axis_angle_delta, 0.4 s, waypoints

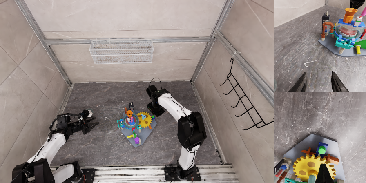R 345 -168 110, 11 1 -99, -82 -57 -10, 0. L 283 221 137, 53 -73 -43, -81 -59 1, 40. Camera -104 -50 896, 64 0 -77, -2 -100 -1

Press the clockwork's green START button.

right position: 0.0 -1.5 2.0; rotation: -0.07 -0.58 0.81 40.7; gripper: 4.0
left position: 0.0 0.0 -0.1; rotation: 0.32 -0.65 -0.69 0.6; gripper: 4.0
